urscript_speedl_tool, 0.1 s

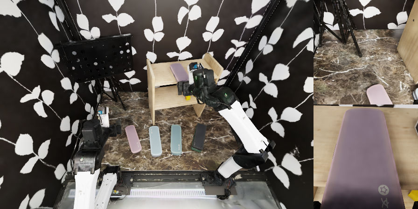R 163 445 510, -20 43 88, 98 0 22, 91. L -230 567 353, -1 44 90, 100 0 1, 90. Camera 887, 1 77 64, 100 -1 0

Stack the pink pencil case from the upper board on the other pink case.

speedl(in_tool([0.000, 0.000, 0.000, 0.00, 0.00, 0.00]), a=5) # right
rq_move(6) # right
speedl(in_tool([0.000, 0.000, 0.000, 0.00, 0.00, 0.00]), a=5) # left
rq_move(12) # left
